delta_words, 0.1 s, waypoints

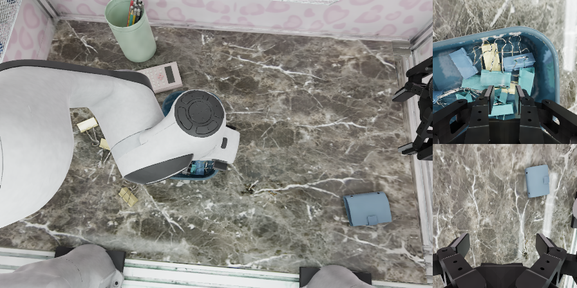R 316 442 163, -1 100 1, -6 1 -100, 85. L -65 674 175, -13 99 9, -23 6 -97, 28. Camera 754, 0 96 28, 100 0 0

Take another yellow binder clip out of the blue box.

L right 5 down 15 away 1 tipnear 1 ccw 1 open 1
